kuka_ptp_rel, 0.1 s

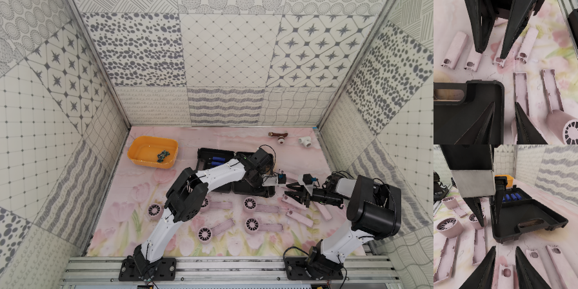R joints -25 99 44 -42 -72 -98, 281 -261 91, 37 88 -31, 92 -39 -1, 29. L joints -52 132 110 -43 24 40, 276 -164 80, -11 -57 -82, -99 14 3, 35. Camera -120 62 886, 64 -1 -77, -1 -100 1

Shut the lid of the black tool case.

R: GRIP(29.7)
L: PTP_REL {A1 -0.07, A2 0.23, A3 -0.25, A4 0.56, A5 -0.05, A6 0.03}
L: GRIP(34.4)
